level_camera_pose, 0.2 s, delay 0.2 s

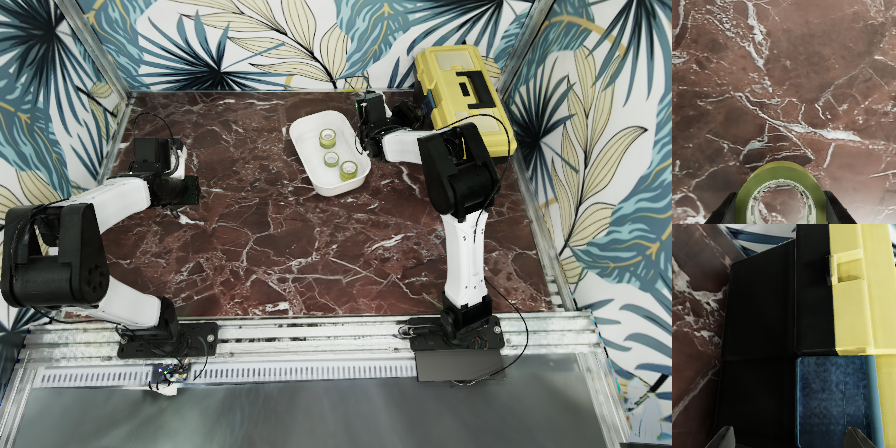R 204 728 702, 63 33 70, 40 -91 7, 60. L -355 782 512, -1 85 53, 100 1 1, 46. Camera 842, 1 88 47, 100 -1 0
R551682426563533570540409507060 L411696378499585553600501501046

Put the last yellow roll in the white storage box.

R547674421552538577544411514060 L425691380509588546598500482035
